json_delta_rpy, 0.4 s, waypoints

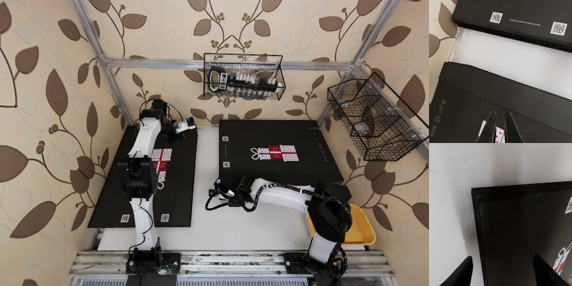R 268 -22 69, 47 -1 -88, 88 -1 47, 66. L 496 220 182, 32 -48 -82, -93 -30 -19, 9. Camera -123 79 885, 64 -1 -77, -1 -100 1

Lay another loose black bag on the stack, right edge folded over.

{"right": {"position": {"x": 3.9, "y": 1.1, "z": -39.3}, "rotation": {"roll": 0.4, "pitch": 2.4, "yaw": 1.1}}, "left": {"position": {"x": 0.5, "y": 0.8, "z": -0.8}, "rotation": {"roll": -0.2, "pitch": 0.3, "yaw": 0.0}}}
